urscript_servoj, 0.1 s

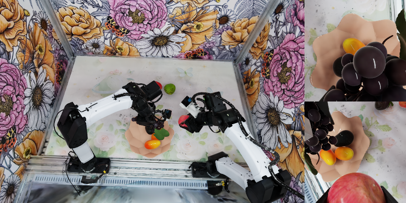R joints 21 54 50 -56 -28 -21, 179 -148 193, 23 60 -77, 79 -57 -21, 60. L joints -51 96 82 -65 15 46, 184 10 159, -9 -31 -95, -99 15 4, 50. Camera -193 10 982, 51 0 -86, 4 -100 2
servoj([0.3591, 0.9499, 0.8706, -0.9854, -0.4816, -0.3686]) # right
rq_move(91) # right
servoj([-0.8832, 1.6792, 1.4337, -1.1283, 0.2617, 0.8014]) # left
rq_move(119) # left

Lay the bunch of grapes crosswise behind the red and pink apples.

rq_move(153) # right
servoj([-0.8805, 1.6380, 1.4397, -1.2290, 0.2671, 0.8024]) # left
rq_move(229) # left
